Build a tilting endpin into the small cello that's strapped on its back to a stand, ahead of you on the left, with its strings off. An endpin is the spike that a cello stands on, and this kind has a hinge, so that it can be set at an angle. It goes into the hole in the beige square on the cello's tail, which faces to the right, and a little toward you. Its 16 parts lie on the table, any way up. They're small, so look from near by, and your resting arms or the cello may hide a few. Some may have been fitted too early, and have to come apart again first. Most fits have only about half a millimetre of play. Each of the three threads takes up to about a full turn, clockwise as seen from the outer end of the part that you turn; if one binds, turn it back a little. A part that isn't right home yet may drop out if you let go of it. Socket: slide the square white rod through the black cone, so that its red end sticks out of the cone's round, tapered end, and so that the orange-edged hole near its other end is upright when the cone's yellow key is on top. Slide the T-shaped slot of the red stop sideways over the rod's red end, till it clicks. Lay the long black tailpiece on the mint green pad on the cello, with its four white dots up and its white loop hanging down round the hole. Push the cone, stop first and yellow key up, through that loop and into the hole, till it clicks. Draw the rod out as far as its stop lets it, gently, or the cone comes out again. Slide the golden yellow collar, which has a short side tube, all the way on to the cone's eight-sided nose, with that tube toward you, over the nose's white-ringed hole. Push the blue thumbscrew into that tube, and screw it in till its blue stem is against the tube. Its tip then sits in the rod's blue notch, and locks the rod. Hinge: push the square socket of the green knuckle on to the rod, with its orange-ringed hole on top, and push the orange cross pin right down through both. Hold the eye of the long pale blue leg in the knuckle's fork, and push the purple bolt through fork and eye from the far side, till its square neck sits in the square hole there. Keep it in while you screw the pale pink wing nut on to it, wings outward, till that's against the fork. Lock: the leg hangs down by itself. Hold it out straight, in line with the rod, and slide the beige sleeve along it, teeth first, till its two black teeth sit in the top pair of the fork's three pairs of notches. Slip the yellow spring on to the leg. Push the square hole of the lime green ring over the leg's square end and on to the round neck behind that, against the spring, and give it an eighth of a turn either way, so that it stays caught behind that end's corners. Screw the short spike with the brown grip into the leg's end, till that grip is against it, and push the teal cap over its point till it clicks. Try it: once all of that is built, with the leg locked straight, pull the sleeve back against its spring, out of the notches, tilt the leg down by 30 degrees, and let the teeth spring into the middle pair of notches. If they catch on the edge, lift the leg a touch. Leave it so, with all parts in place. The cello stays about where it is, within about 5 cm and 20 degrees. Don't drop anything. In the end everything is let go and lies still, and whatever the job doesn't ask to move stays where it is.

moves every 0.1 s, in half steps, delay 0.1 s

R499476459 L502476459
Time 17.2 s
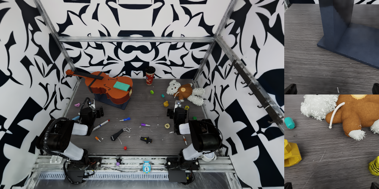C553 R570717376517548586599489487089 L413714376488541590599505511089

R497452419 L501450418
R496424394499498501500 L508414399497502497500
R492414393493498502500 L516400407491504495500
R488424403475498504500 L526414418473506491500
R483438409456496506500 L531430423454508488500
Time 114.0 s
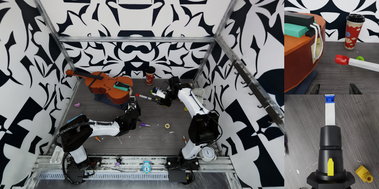C553 R535691372460589523538494592024 L489685370503516599600495498033

R452490502495492520490 L485530511508496510500
R453492501497492519490 L486528509508496510500
R457490497497492519490 L488524505505498507500
R462492495497492519490 L490518502503498506500
R466492493495492517490 L493514502
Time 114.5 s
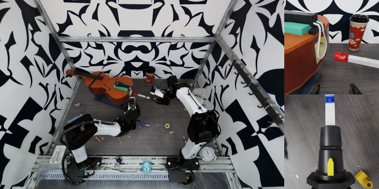C553 R532691373459588523538494592024 L488687372500512599600499500033

R468492493495492517490 L493516502
R468492493495492517490 L494518503
R467492492495492517490 L494518503
R470492492495492517490 L496514502
R475492491496494513490 L500506500
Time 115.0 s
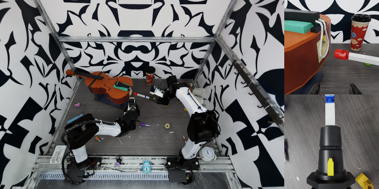C553 R531691373456587522538496593024 L487688372499511599600500501033

R484494494496496510490
R490496496497498506490
R496498496
hold
R503502497
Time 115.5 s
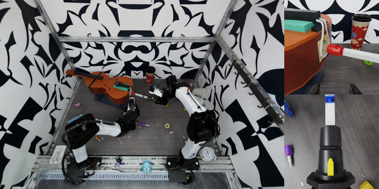C553 R528690373451585520536499593024 L486688372499511599600500501033

R503502497
R503502497
hold
hold
hold
hold
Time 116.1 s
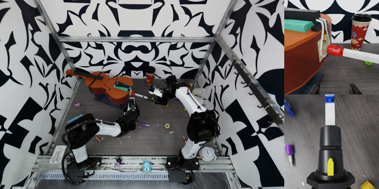C553 R528690372451585519536499593024 L486688372499511599600500501033

hold
R497500503
R493498505500500500490
R490498505
R490500508
R492502506
R492502506
R492500506
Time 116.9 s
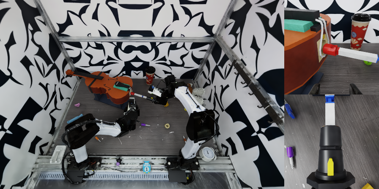C553 R526690373451585519535500594024 L487689372500511599600501500033

R490498508
R488498511
R486498512501500501490
R485498514
R486498512
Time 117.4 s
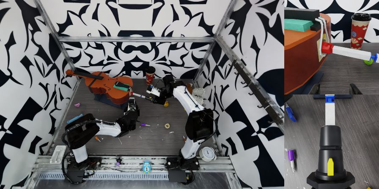C553 R523689373450585518535501594024 L486689372499511599600501500033

R485498511
R485498511504500501490
R486498512
R484498515
R481498518
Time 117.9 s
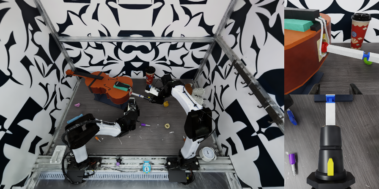C553 R521689374450585517535502594024 L486689372499511599600501500033

R482498516
R484498518506500500490
R484498518507500498490
R484498518507500498490
R484498518507500498490
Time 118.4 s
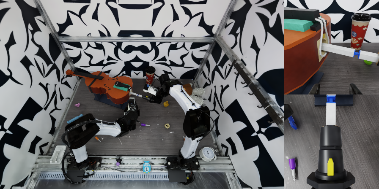C553 R517689375449584517535502594024 L486689372499511599600501500033

R484498518
R485498516
R482498516
R482496516
R482496516
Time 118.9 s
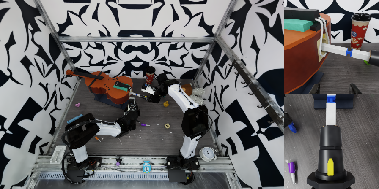C553 R515689376450585517535502594024 L486689372499511599600501500033

R482498516
R482498516
R484498518
R481496518506498500490
R481496518
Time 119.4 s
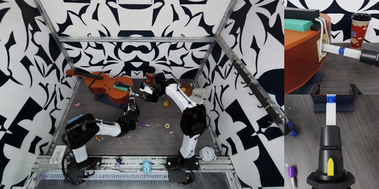C553 R512689377450585517535502594024 L486689372499511599600501500033

R482496516
R484498512
R484498512
R485498514
R484498512
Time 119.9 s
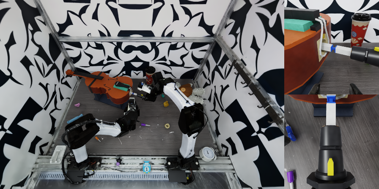C553 R508689379449584517534502594024 L486689372499511599600501500033

R484498512
R485498514
R485498514
R482498514
R485498511
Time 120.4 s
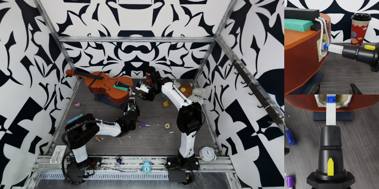C553 R505689380449584517534501594024 L486689372499511599600501500033

R484498512
R484498512
R485498514
R484498512
R484498512
